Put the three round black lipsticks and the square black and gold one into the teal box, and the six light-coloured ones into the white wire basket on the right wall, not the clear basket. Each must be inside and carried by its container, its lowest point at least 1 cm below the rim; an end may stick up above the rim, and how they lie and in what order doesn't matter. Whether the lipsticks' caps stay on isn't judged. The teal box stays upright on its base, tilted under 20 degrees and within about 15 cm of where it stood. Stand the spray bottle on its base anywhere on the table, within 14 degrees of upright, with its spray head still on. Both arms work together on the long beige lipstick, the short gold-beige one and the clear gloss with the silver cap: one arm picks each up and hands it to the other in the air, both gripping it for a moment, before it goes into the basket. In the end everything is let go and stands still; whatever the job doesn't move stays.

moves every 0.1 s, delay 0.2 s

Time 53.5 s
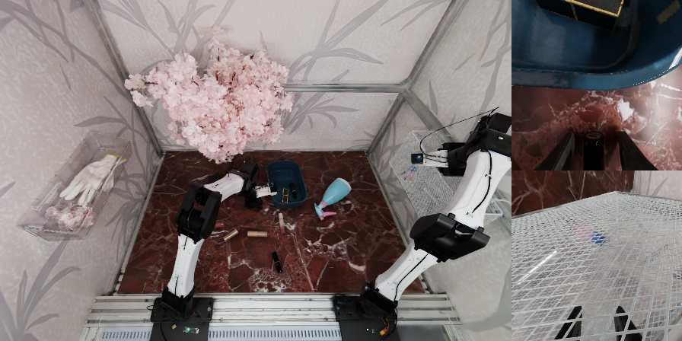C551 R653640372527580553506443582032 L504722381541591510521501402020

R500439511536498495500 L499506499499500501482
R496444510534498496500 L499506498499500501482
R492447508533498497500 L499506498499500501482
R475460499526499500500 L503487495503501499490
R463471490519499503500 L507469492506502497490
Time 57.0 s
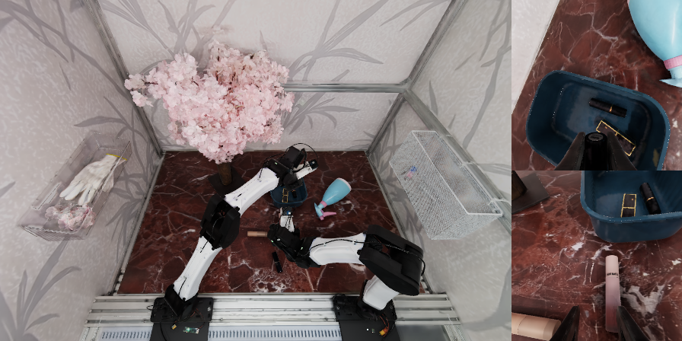C551 R523711350487561578599510509037 L541689394539578549541533415019

R507508500501503497500 L499503500
R505506500501502498500 L499503500
R502501500 L500503500
L499503500
L499502500
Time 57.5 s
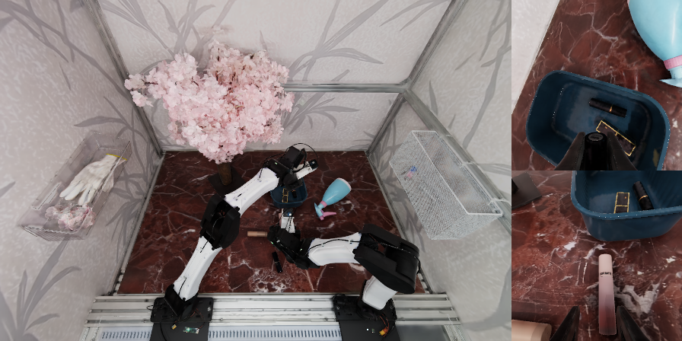C551 R525713351491560580600508506037 L541689394539578549541533415019

L500502500
L500502500
R503509499498500497500 L500502500
R506516498497500495500 L500502500
R507522497496500493500 L500502500
R507522497496500493500 L500502500
R506517498496500494500 L500502500
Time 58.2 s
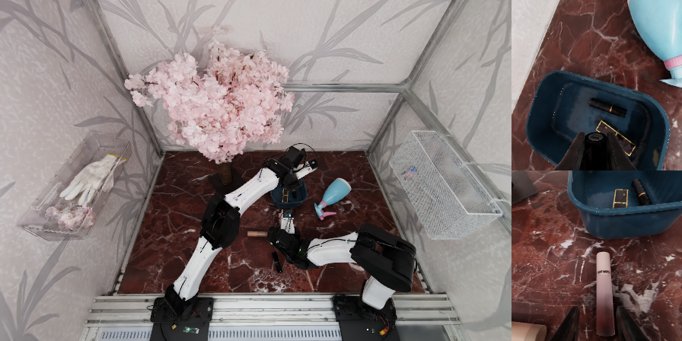C551 R526717350493561579600504506037 L541689394539578549541533415019

R505514498497500495500 L500502500
R504510499498500496463 L500502500
R504508499498500497463
R504507499498500497483
R504506499497500497483
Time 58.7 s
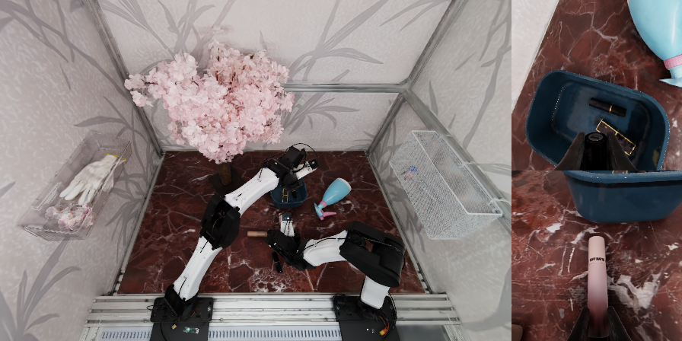C551 R527721350496563577600500505017 L541689394538578549541533415019

R503487499500499502483
R503468500503499507490
R513447500505497507490
R520429503507496507490
R539427504505493497490
R554435503501491486490
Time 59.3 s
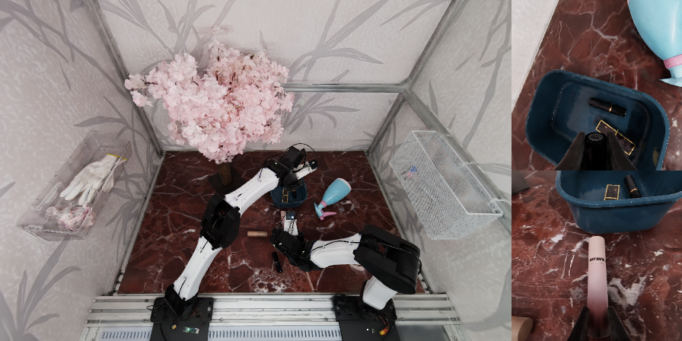C551 R530709350491558581600507506017 L541689394538578549541533415019

R565445500497489476490 L500502500
R568452497495487471490
R566451496494485470490 L500513500498500502490
R563446496494483471490 L500525500496500504490
R560442496494482471490 L499538499494500505490
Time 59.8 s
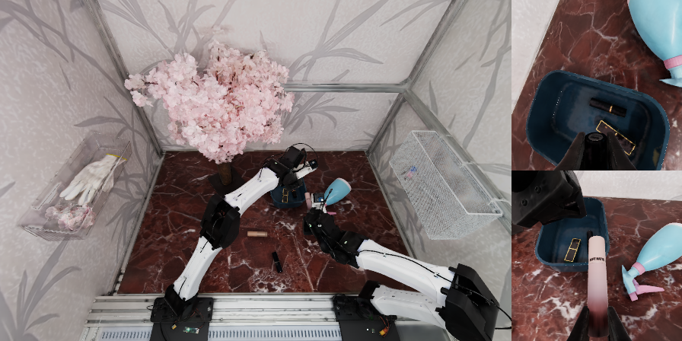C551 R556682353499555584599490508017 L541689394538578549541533415019

R558443495494480470490 L498546498493500507490
R555443494493479468490 L496544496493500506490
R552442494493477467490 L496540496494500506490
R549438495493476465490 L496532496495500505490
R547437496494475464490 L496530496495500504490
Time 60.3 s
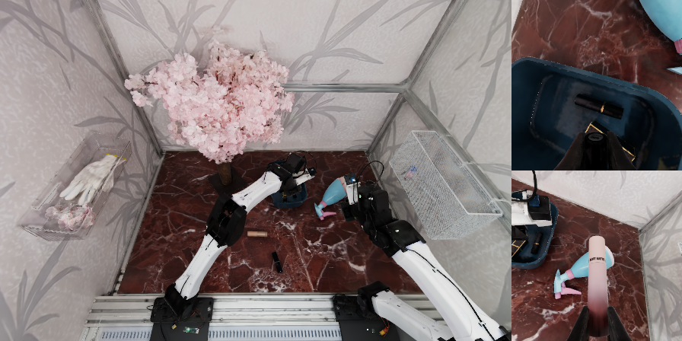C551 R585658355512556582589457516017 L541705394533584542539529413019

R543437499493474460490 L496524496496500504490
R541436500492473457490 L497517497497500503490
R542436504493473456490 L497509497498500502514
R545437507495474455490 L498504498499500501513
R546446511497477460490 L499496499500500500512
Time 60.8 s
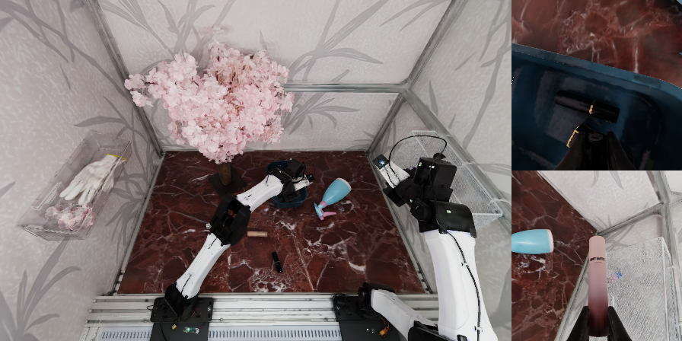C551 R610632357526553581556424532017 L540714393529587539538526411020

R543453516498478465490 L500490500501500499500
R542460522501481471490 L500475500503500497500
R543461526503483475490 L501460501506500495500
R543464528506485480490 L496441497508502493500
R544464530508487482490 L493422493510503490500
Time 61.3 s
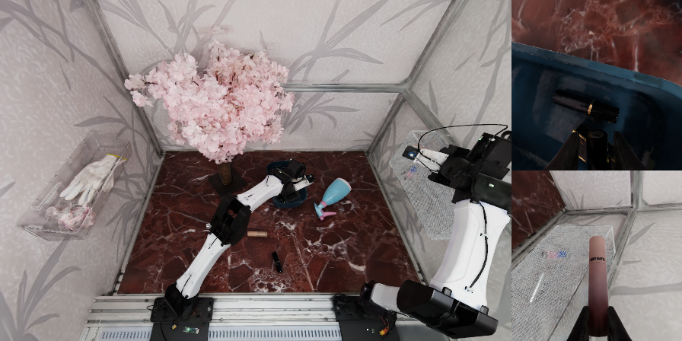C551 R635619364535547581518412543017 L540714393529587539538527411031

R534478525503488487490 L479424479509508489500
R524490521497489491490 L470435468507512489500
R511505514491490495490 L454462453501517492507
R503518506485492499490 L447480448499520493507
R497529500481494502490 L443495443497523494507
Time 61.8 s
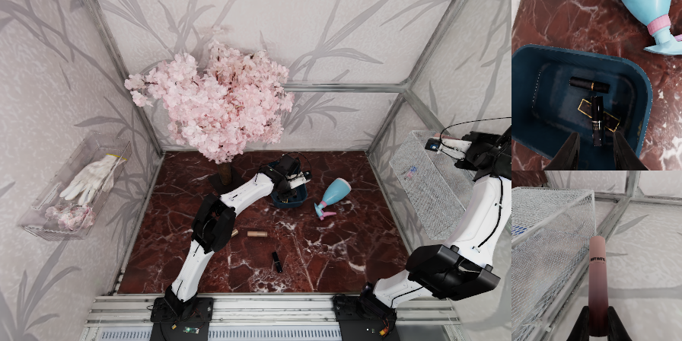C551 R653616374535545582504412547017 L530694382538583540533528410034

R495534497478496503490 L444500439497525493500
R495537495477497504490 L450508440498525491500
R494539495476497504490 L453516440499525490500
R495540493475498505490 L465528450497521491500
R495540492475498505490 L476536459496517492500
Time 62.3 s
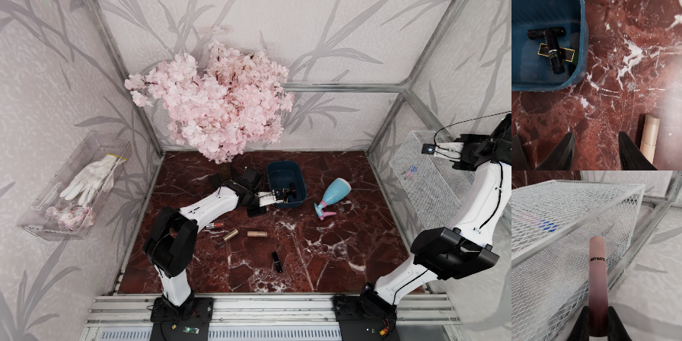C551 R655630376532566568506427568017 L503700359547585522512519403041

R494537492477498505490 L489532473495513494500
R493534490479498505490 L496526480495509496500
R492521489485498504490 L501514489497506496500
R492509490491498503490 L501508490497504496500
R491500491496498502490 L500504491498503496500
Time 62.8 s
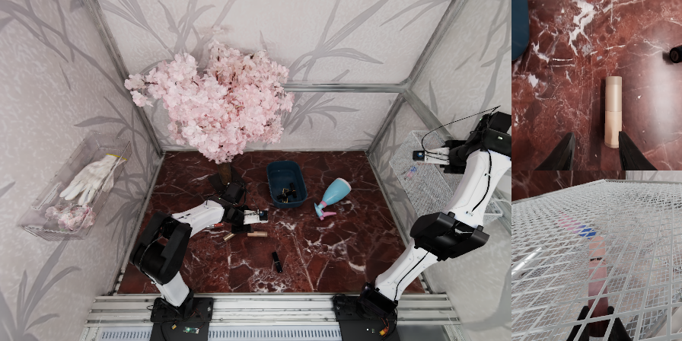C551 R657645376529583548509448585017 L496713349551586511500512401041

R492497494499497502490 L500502491498502497500
R492497496500497502490 L499503491497502497500
R492497496500497502490 L499503490497501498500
R492496497500497502490 L499502491497501498500
R493496498501497502490 L499501494
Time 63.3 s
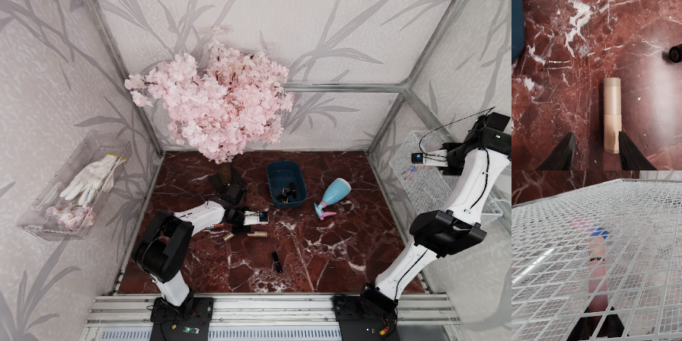C551 R656646374529585544510452587017 L497713348552585509498512401041

R495495499502498501490 L500498498
R497497501 L500497500
R499497500 L500498500
R499496499 L500498500
R500497499
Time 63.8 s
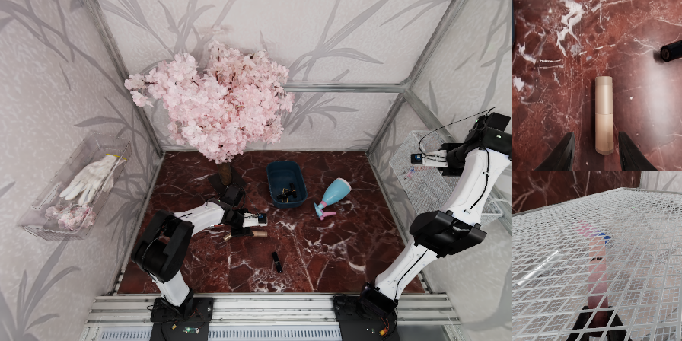C551 R654646374526586545509452587017 L496714347554584507498510400041

R500497499
R501497499
R502497500
R501499501
hold
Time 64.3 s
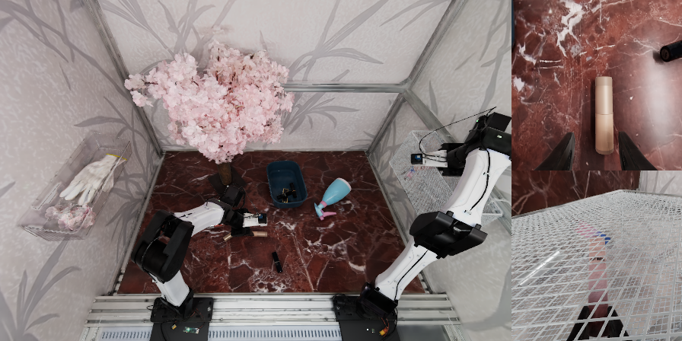C551 R654645374526585545508451587017 L496714347554584507498510401041

hold
hold
hold
hold
hold
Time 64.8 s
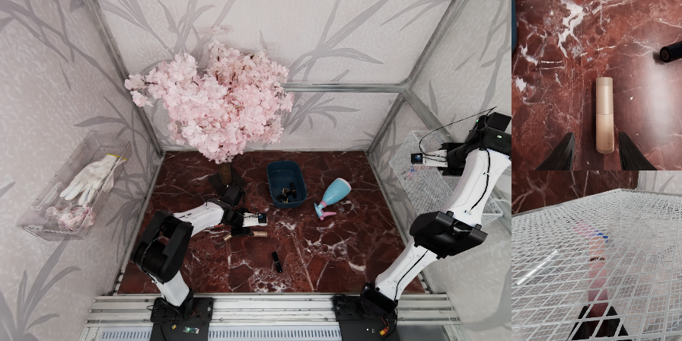C551 R654645374526585546508451587017 L497714347554584508498510401041

R500500499500500500514 L498508497499502502500
R501500499500500500512 L497515494497503503500
R500499500500500500510 L496521493495503504500
L496526491493502504500
R499485500508499498500 L495527491492501505500
R499470499516499497500 L495525491493501504500
R496452500525499495500 L497520494494501503460
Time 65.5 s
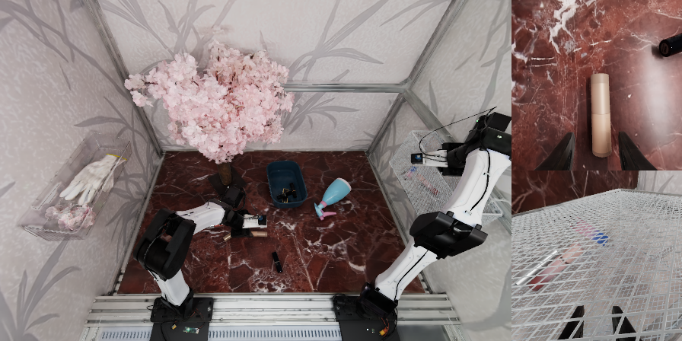C551 R654645374526585546508450586028 L496718345552585504496507400041

R498437502533499494500 L497517494495500503460
R498433506537498493500 L498514496496500502482
R499435509538498494500 L497513496496500503482
R493441508536498496500 L497513496496500503482
R487443506534498497500 L497513496496500503490
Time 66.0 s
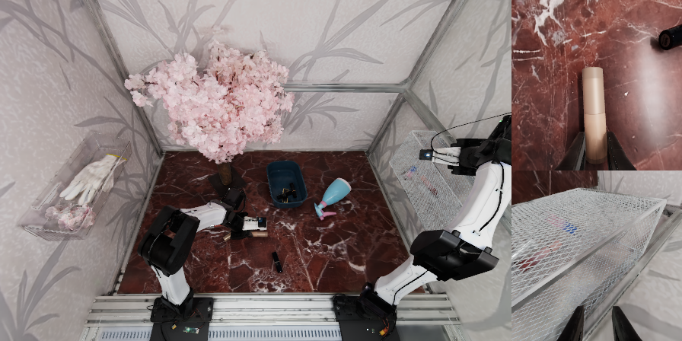C551 R651625370531562572502424565028 L496720344551586501495505400019

R469461496525498501500 L500494501502500500490
R454476487517499504500 L503475506508500497490
R437497479509496507500 L513453510511500494490
R427511476505493509500 L523432515514499491490
R427526476504488508500 L540419517512499490490
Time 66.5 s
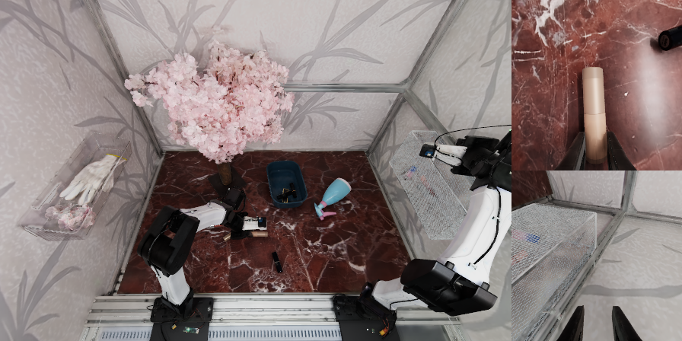C551 R636613365528540587500409542028 L496717345552585503495507400019

R429534479504484506500 L553414517507498490490
R430541485508476503507 L559420512502498491490
R428541491513468501508 L557428507499497493490
R427542496518461498509 L551447503497498495490
R425539499522456496505 L547461500496499497490
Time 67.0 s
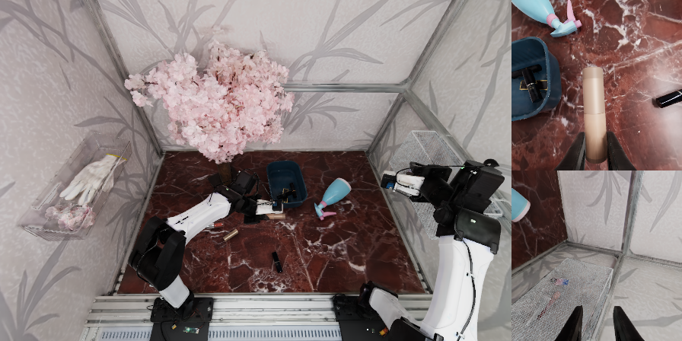C551 R604629352502538593496408538035 L516685351564576513495521402019

R425539500525454494505 L538475498497500498490
R425538498527453493500 L532481499498501499490
R430541496528456492500 L519486500
R435544495528460493500 L510489502
R441535496523465495500 L504490502
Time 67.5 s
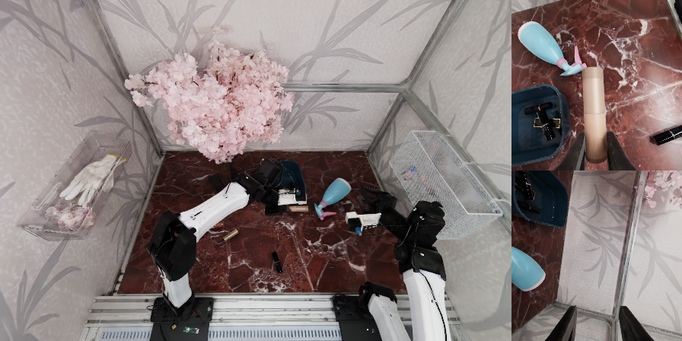C551 R575655348452520585480403511042 L532677350566575507491517402019

R444524499519468497500 L503490503502498498490
R454505502514475498500 L504489504503498498490
R462498503510481499500 L504489504503498498490
R478492502508489500500 L504489504503498498490
R489491502507494500500 L504489503503499497490
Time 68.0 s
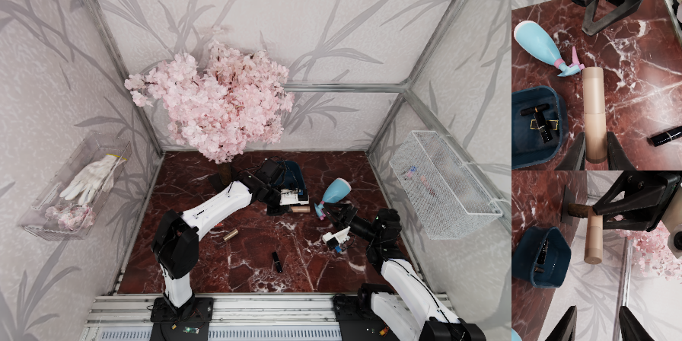C551 R554672347422513561478403492042 L531677350565576507492516402019

R497491503505498500500 L503491503502500498490
R498494503503499500500 L502493502
R499496504 L502494501
R499496503 L501498500
R499496503
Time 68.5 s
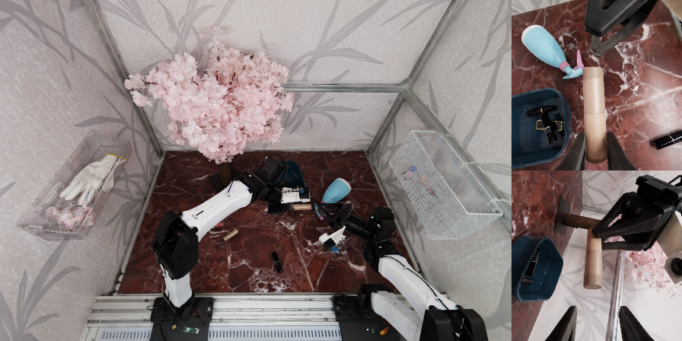C551 R551671346419510558479403487042 L533675351566574509493517402019

R499497502
R499498501
hold
hold
hold
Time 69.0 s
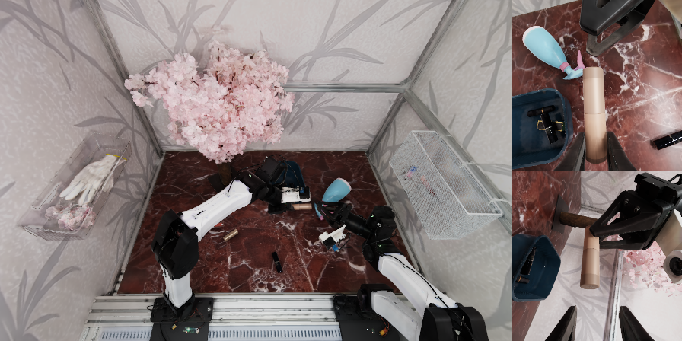C551 R551669347419509558479403486042 L533675351566574509493517402019

hold
R493505502497497500500
R486510504494494500500
R481511504493493499500
R480509503494492499500
R482505502496493499500
R484506502496494500500
R491506500497497500460
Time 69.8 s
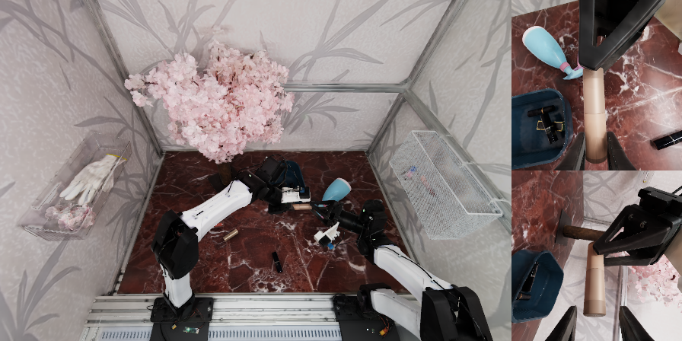C551 R544672348414513549479403490042 L533675351566574509493517402019

R496504499498499500460
R500501500499500500479
R500500500499500500480
R500500500499500500480
hold
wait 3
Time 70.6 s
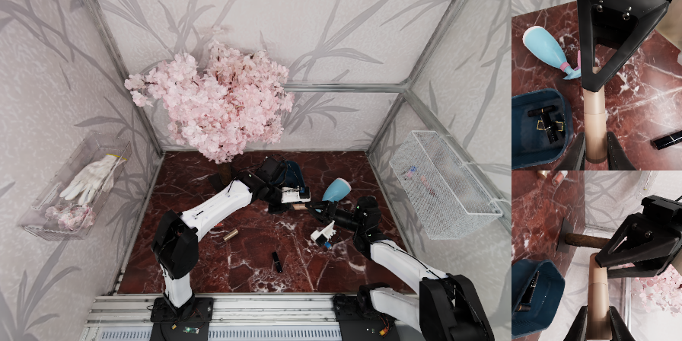C551 R542673349412515546479403492021 L533675351566574509493518402019

hold
L500500499500500499529
L500500499500500499529
L500500499500500499523
L499501499
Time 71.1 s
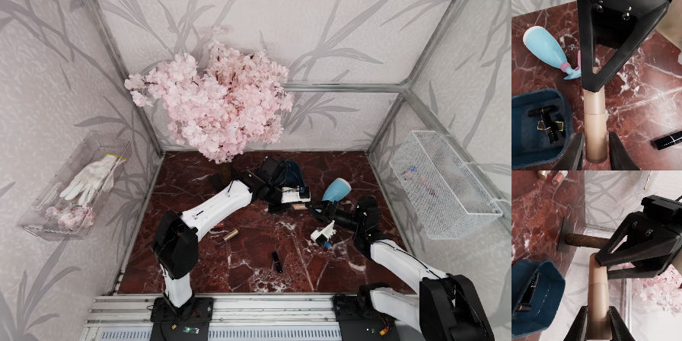C551 R542673349412515546479403492021 L533674351567574509494518402046

L498501498
L498502498
R515497498503506500490 L488491497501498499500
R530494497506512500490 L478480497504496497500
R547488497507520501490 L466472496506492496500
R556487497504525501490 L458468499507488494500
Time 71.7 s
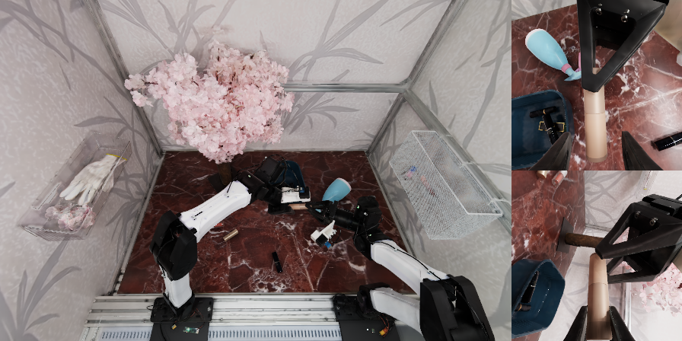C551 R544671348414513549479403490021 L531673349567573510494519402047

R562476502496531501490 L454493502503479497500
R567467505488536503490 L454520504499473500500
R569459509481539505490 L449551505494466502500
R571457511477542507490 L442565509492461503500
R573465511473543509490 L433564514494460502500
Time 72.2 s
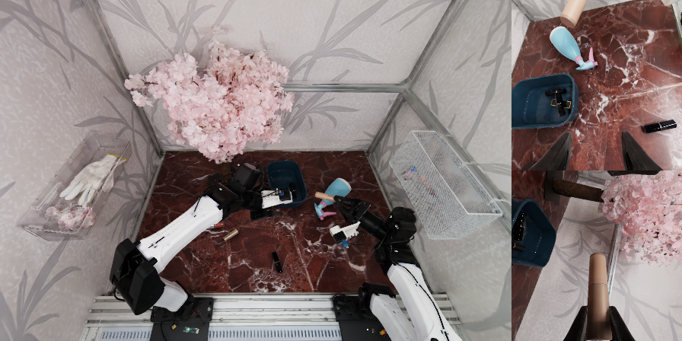C551 R568652349439507579476403490021 L514670344567569526514522404047

R575471511472544510490 L431556517497462501500
R578475512472544510490 L430549518500469500500
R580476511474544509490 L430548515501475500500
R581477510478541507490 L440546510499482502500
R582477510481539506490 L452545504496488503500
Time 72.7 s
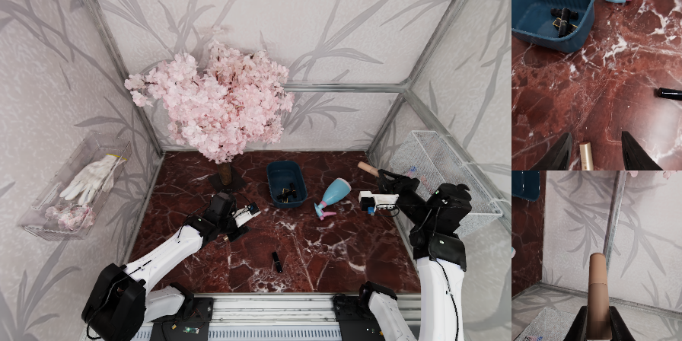C551 R595626355484523596487403521021 L484697344550575543553513416047

R578482511485533504490 L473537500495496503500
R573484511488527502490 L484534498493499503500
R569486513493521500490 L493524497495501502500
R568486516495517498490 L496514499497501502500
R567490521498511496490 L497508500
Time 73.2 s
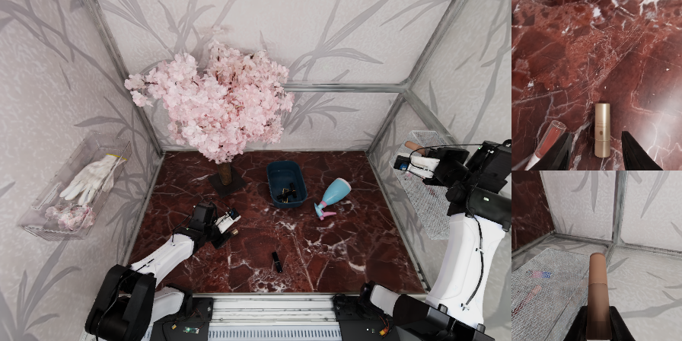C551 R624613363520537591502407537021 L472711344543580543561509422047

R565491524500506493490 L497506501
R554505522495503494490 L496507500
R541513520491500494490 L496507500
R526524514486498497490 L497506500
R517535507481499499490 L498505500
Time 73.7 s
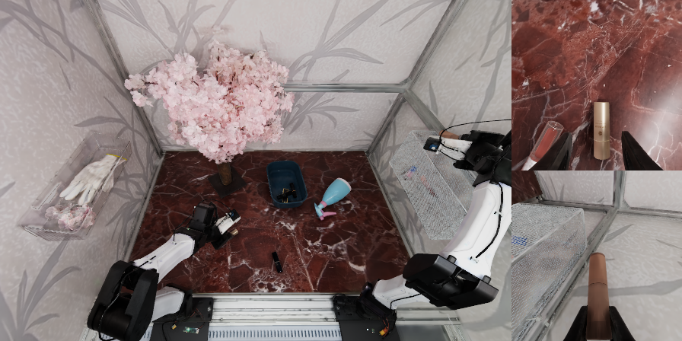C551 R648611372532540586502409541021 L472712344543580542561509421047

R512544502477500502490 L498502500
R510550499474501503490
R509554498472502503490
R506556497471502504490
R506557496471502504490
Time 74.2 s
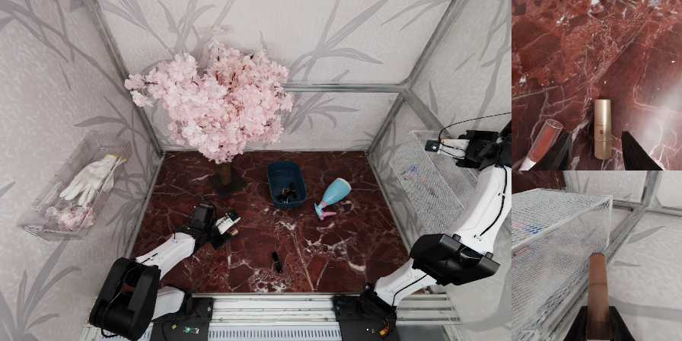C551 R653623375530558576503420560021 L471713344542581542561509421047

R506556494471502504490
R506552492472502504490
R505548492474502503490
R503535491481501502490
R502525490486501502490
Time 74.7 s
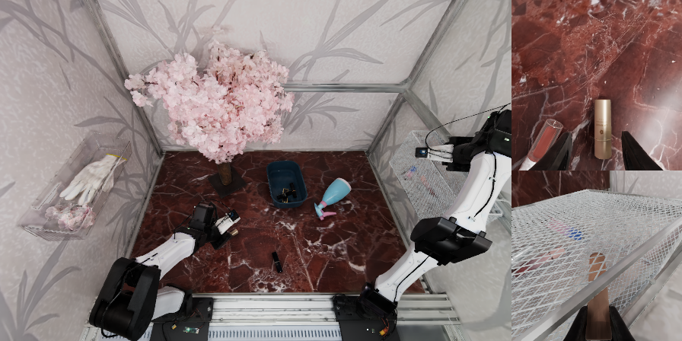C551 R654639376527579555507441580021 L471713344542581542561509421047

R502515491491500501490
R503510494494500500490
R503512496495500500490
R503512497495500500490
R503511497496500500490
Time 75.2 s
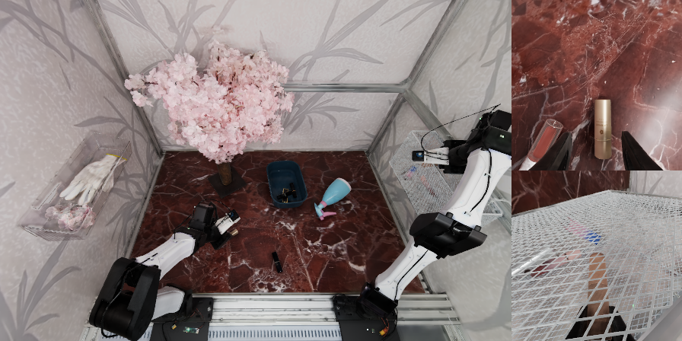C551 R654642374527583549508448585021 L471713344542581542561509421047

R503505499
R502504499
hold
hold
R500497501
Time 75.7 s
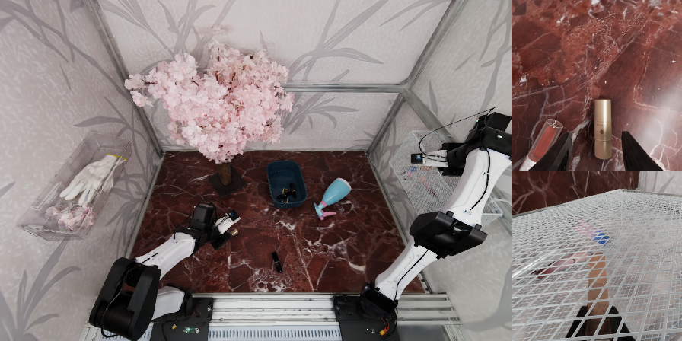C551 R654646374526586545508452587021 L471713344542581542561509421047

R500496501
R500497500
R500497500
R499497499
R499496499
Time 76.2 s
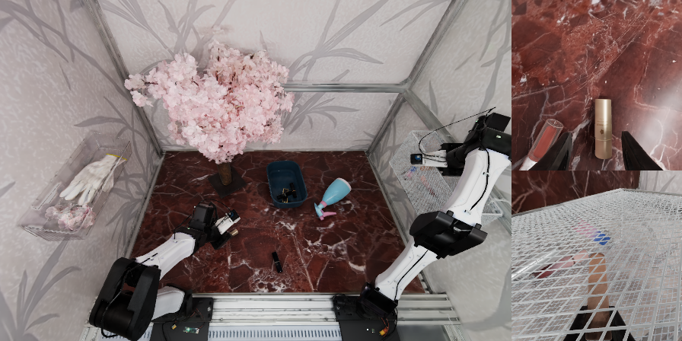C551 R654646374526585545508451587021 L471713344542581542561509421047

R499497499
R499497499500500500514 L500508498499504503500
R499497499500500500510 L499517495498509506500
R499497499500500500509 L498523493495508506500
L498524492493506505500
R498489499507500500500 L498519493494503504500
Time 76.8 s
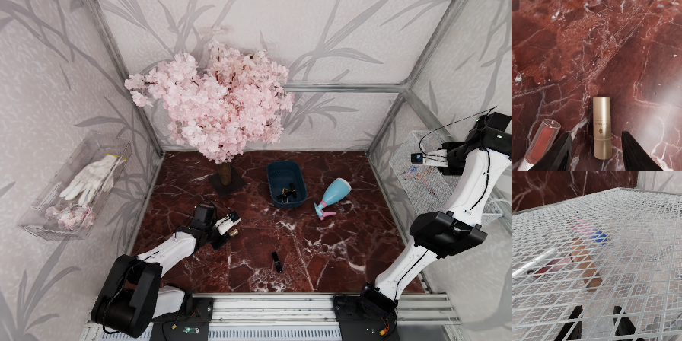C551 R654644374527584547507450586031 L471717343541583537557509418047

R497474499515499498500 L498516494495502503500
R495454500525498496500 L499512496496501502460
R497435502534498493500 L500510497496501501460
R497426506539498492500 L500506498498501501474
R496428509540498493500 L499506498498501501482
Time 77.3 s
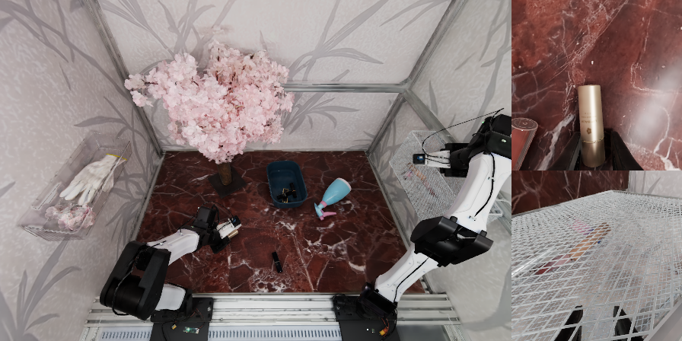C551 R653637371529576558506438579031 L470722341539587531555506416019

R491435509538497495500 L499506497497501502482
R485439506537497497500 L499506497497501502482
R467457496527498501500 L501489504505501499490
R451471486519498504500 L503471510512501497490
R434491478511496506500 L513452514517502496490
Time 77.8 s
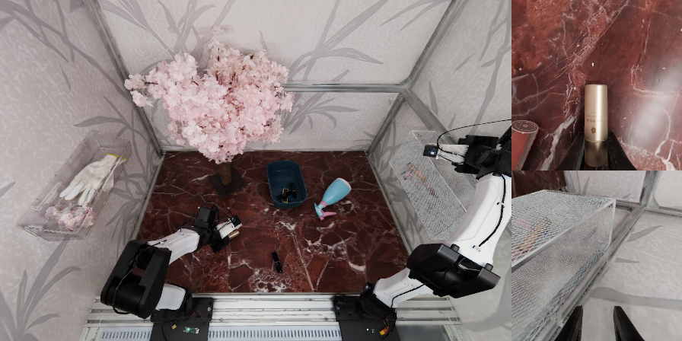C551 R648617369532547582501413549031 L470722341539586531554506416019

R424507475507493508500 L523439518520503494490
R424522475506488507500 L544441515514506495490
R427529478507483506500 L561444513508508496490
R429536484511475503506 L571447511503510497490
R426536491515467500506 L572451510499511497490
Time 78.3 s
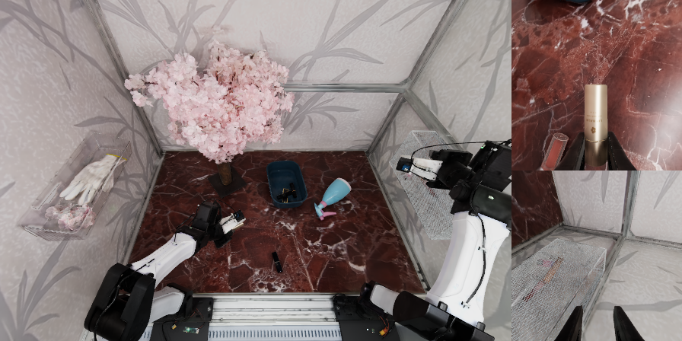C551 R616621356516542589501409542031 L482703345547577544548520414019

R424538495520460498507 L571454509497515498490
R421535498525454495500 L571455508497519498490
R423536498528453493505 L571456506497525498490
R423536497529452493500 L571457503496532498490
R428538495530455492500 L566465497497531498490
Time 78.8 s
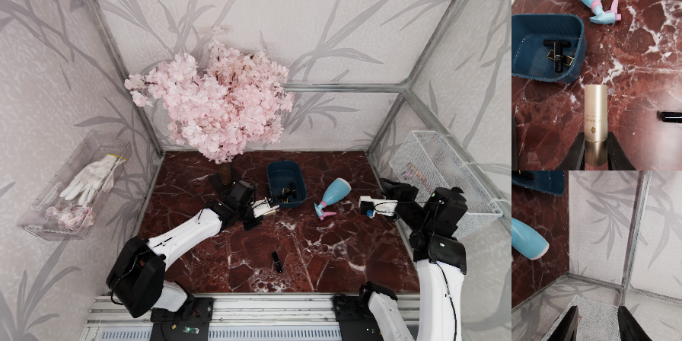C551 R587646350473529592487404526040 L512684352557576533528520406019

R433540494530458493500 L560473490498529498490
R439532495525464495500 L547483482498523498490
R442522497520467497500 L538487482498518498490
R451503499516474498500 L523491486498511497490
R460495500512480499500 L513492491499507497490
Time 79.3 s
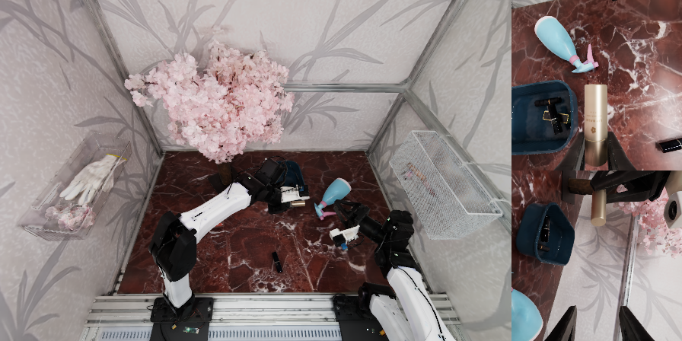C551 R561670347430515570478403499042 L534675353564575514499519402019

R477490499510488500500 L508493493499505497490
R488489499508493500500 L508492494499504497490
R496490500507497501500 L509492495499503497490
R497491500505498501500 L509492496499503497490
R498493500504498501500 L508492497500503497490
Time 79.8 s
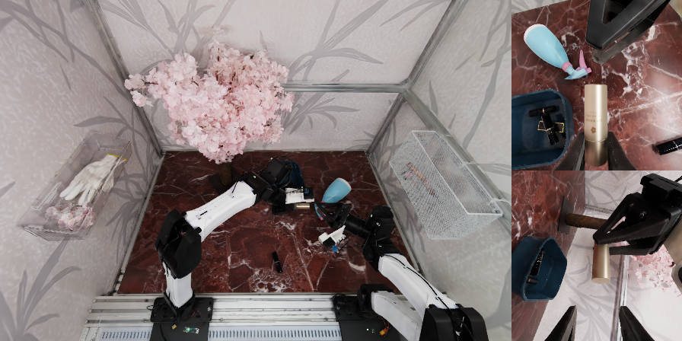C551 R552671347420512558478403490042 L535675351565576511496518402019

R498496500502498500500 L506495497500502498490
R499497500 L503499497
R499498501
R500497501
R500498501
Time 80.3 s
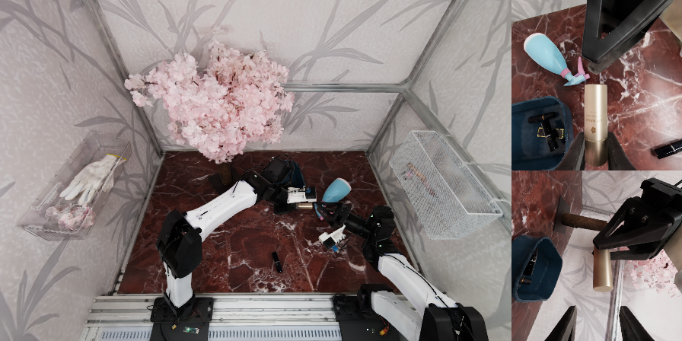C551 R551670347419510557479403487042 L537673350567574509494518402019

hold
hold
hold
R493499501500498500500
R486500501499495500500
R481501501498493500500
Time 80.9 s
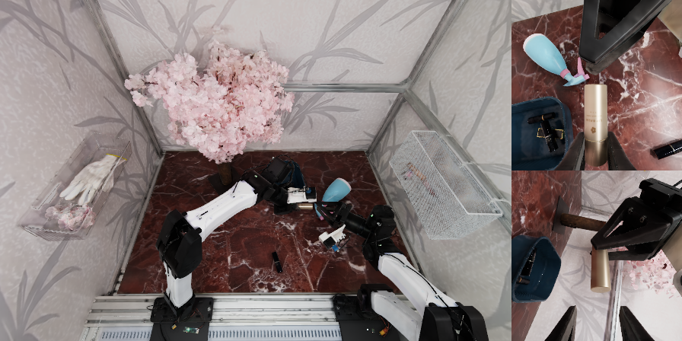C551 R551670347418510557478403486042 L537673350567574509494518402019

R481502502497493500500
R484502502497494500500
R485502501497495500500
R490502500498497500460
R495501500499498500460
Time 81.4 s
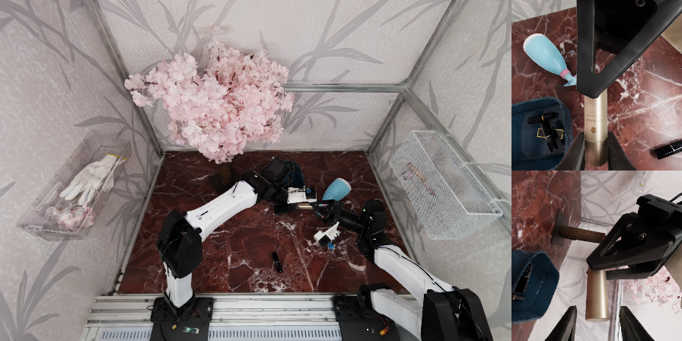C551 R544670348413512548480403487042 L537673350567574509494518402019

R499502501499500500478
R499500500500500500482
R499500499500500500482
R499500499500500500482
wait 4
L500501500500500500528
L500500500500500500528
L500500500500500500523
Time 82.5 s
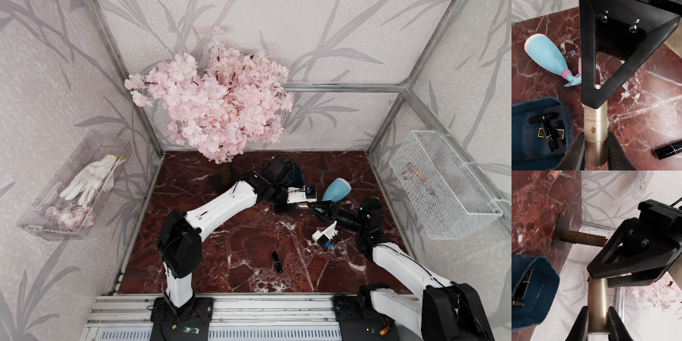C551 R542671348413513547479403488019 L537673350567574510494519402023

R502500501
R502500502
R502500502
R517497500503506501490 L490490499501499499500
R531494499506512501490 L480479498503497497500
R547488497506520501490 L466465494505495495500
R553485496504523501490 L457449492508493493500
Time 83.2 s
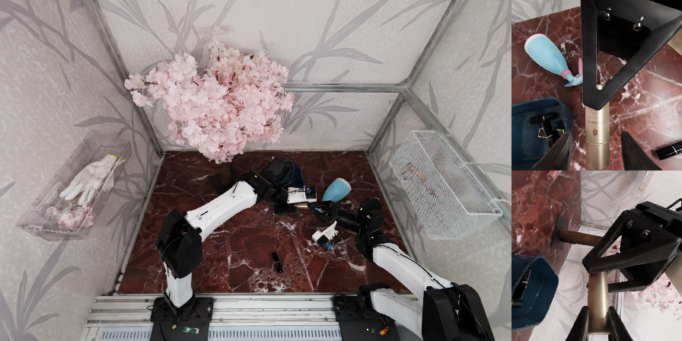C551 R546669348415510552479403485018 L536674350566574509494518402046

R559474501495529502490 L445453486509492495500
R564470506485534505490 L438468478507493500500
R567464510477538507490 L427500479503493507500
R569461512474540509490 L420522487501493511500
R571467512471542511490 L416540499499493512500
